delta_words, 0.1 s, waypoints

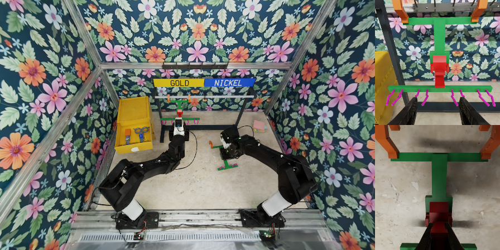R 228 811 428, -6 97 24, 98 1 21, 16. L -42 640 529, -2 1 100, 100 2 2, 50. Camera 886, 0 77 63, 100 0 0

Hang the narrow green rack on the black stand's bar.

R left 5 up 53 away 20 tipaway 24 cw 3 tipleft 3 close 15 L right 0 tipaway 0 open 1
